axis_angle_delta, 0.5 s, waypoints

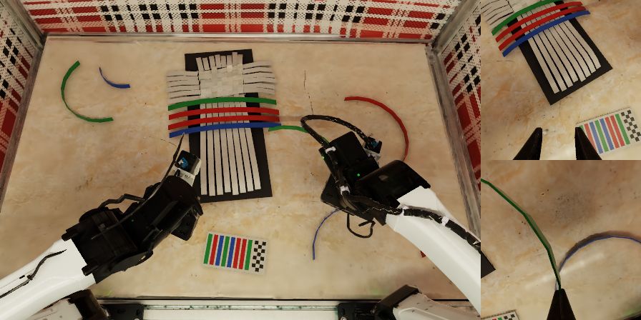R 239 -214 119, 29 -9 -95, -43 -90 -5, 1. L 221 105 161, 57 -26 -78, -43 -90 -1, 31. Camera -2 8 859, 40 -1 -92, -1 -100 1

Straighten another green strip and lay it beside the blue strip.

right position: -0.5 5.3 0.6; rotation: 0.07 -0.10 0.99 27.1; gripper: 0.0
left position: 0.0 0.0 0.0
